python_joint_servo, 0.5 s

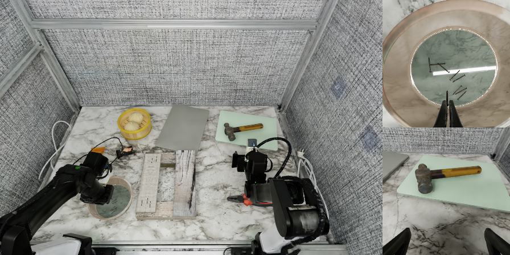R joints 3 89 22 42 5 2, 386 -307 74, 90 -7 -42, -6 -100 5, 92. L joints -10 70 41 -56 0 -4, 190 269 58, 9 -2 -100, -11 -99 1, 1. Camera -131 -64 872, 64 0 -77, 0 -100 0
right.servo_j([0.047, 1.558, 0.385, 0.735, 0.090, 0.027])
right.gripper.move(0.092)
left.servo_j([-0.179, 1.214, 0.719, -0.980, 0.007, -0.074])
left.gripper.move(0.001)

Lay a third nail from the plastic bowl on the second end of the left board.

left.servo_j([-0.206, 1.134, 0.772, -1.077, -0.023, -0.222])
left.gripper.move(0.000)
